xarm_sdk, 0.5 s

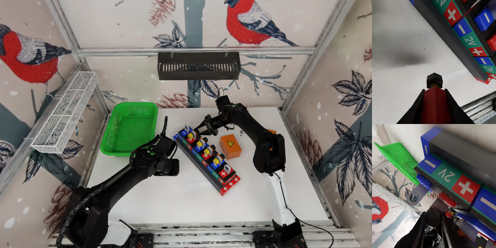R 459 5 142, -7 84 -53, -62 -46 -64, 25. L 267 124 111, 29 -28 -92, -16 -96 24, 32. Camera -111 72 887, 64 -1 -77, -2 -100 0
right.set_servo_cartesian([458.7, 4.7, 141.7, -129.8, 33.9, -19.8])
right.set_gripper_position(234)
left.set_servo_cartesian([267.0, 124.5, 111.1, 165.4, -18.5, -4.8])
left.set_gripper_position(296)

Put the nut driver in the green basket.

right.set_servo_cartesian([458.9, 4.5, 141.8, -129.8, 33.8, -19.9])
right.set_gripper_position(0)
left.set_servo_cartesian([294.1, 116.4, 177.4, 138.5, -37.6, 14.2])
left.set_gripper_position(0)
